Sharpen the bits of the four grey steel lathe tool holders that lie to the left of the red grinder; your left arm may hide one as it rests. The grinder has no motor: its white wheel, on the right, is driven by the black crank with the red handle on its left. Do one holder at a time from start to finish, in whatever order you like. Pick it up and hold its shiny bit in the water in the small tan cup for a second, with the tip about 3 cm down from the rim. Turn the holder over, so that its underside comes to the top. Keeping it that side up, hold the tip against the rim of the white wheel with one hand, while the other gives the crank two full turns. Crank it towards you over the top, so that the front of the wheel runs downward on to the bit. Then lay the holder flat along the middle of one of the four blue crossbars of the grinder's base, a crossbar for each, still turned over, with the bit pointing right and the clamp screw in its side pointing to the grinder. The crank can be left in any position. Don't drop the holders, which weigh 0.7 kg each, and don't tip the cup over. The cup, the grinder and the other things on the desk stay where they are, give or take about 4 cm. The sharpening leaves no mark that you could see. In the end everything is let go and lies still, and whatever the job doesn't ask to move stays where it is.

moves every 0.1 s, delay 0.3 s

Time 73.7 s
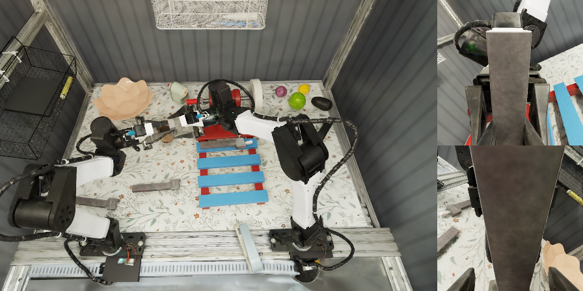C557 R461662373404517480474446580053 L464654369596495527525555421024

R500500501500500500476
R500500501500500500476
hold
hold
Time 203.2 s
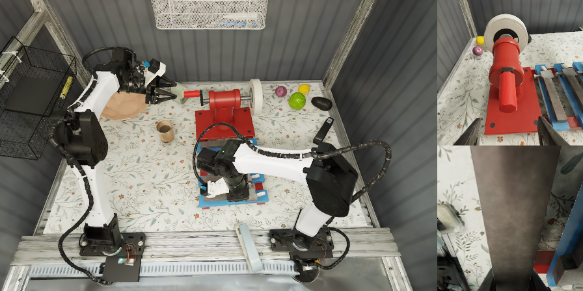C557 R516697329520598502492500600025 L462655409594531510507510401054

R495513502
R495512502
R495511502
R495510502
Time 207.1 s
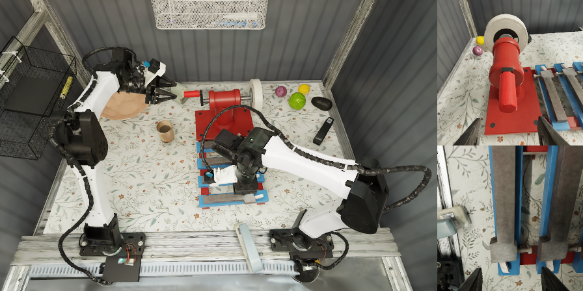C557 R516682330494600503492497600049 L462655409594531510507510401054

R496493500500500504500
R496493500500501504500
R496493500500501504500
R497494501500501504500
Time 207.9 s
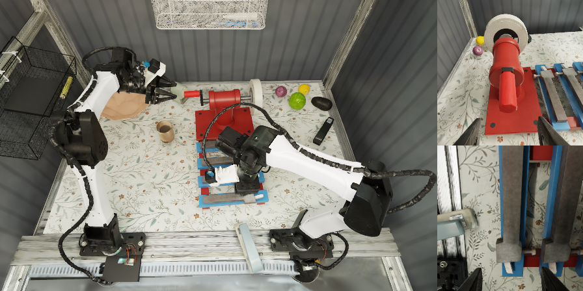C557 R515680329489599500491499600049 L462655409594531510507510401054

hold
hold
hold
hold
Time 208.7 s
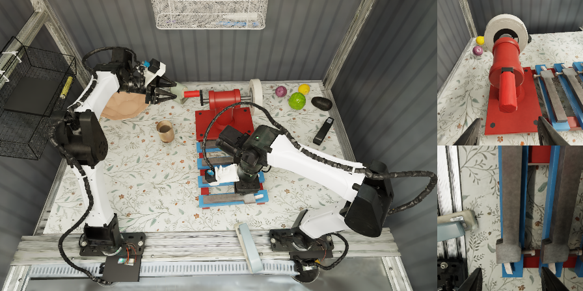C557 R515680329488599500491499600049 L462655409594531510507510401054

hold
hold
hold
hold
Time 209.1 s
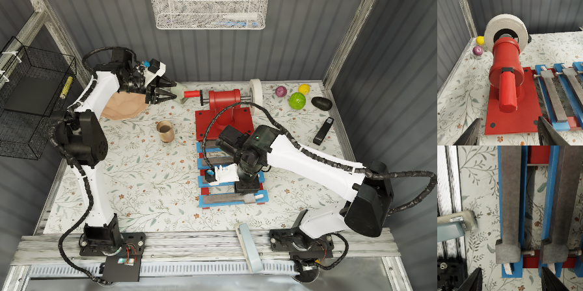C557 R515680329488599500491499600049 L462655409594531510507510401054

done
